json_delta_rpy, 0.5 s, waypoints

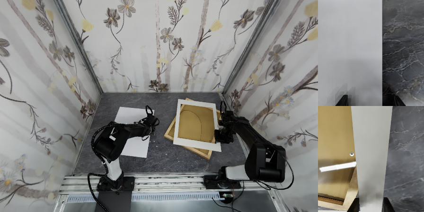R 219 -333 84, 0 -1 -100, -21 -98 1, 24. L 346 128 16, 48 -6 -87, -13 -99 0, 51. Camera -137 74 880, 64 -2 -77, -2 -100 1

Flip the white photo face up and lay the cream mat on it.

{"right": {"position": {"x": 0.3, "y": 0.2, "z": 0.2}, "rotation": {"roll": 0.0, "pitch": 0.0, "yaw": 0.1}, "grip": 0.21}, "left": {"position": {"x": 1.6, "y": -1.8, "z": -6.0}, "rotation": {"roll": -0.4, "pitch": -0.5, "yaw": -0.1}}}
